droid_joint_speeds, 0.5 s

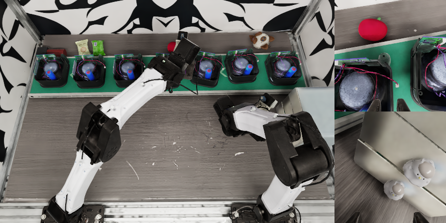R joints 19 105 50 -41 61 69, 297 -360 58, 23 -85 -48, -79 -45 41, 50. L joints -41 139 128 -41 -20 -23, 504 -54 126, 65 -11 -75, -19 -98 -2, 16. Camera -17 -20 881, 41 2 -91, -1 -100 -2

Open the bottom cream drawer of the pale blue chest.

[0.01, 0.17, 0.14, -0.25, 0.03, 0.96, 0.41, 0.00, 0.00, 0.00, 0.00, 0.00, 0.00, 0.81]
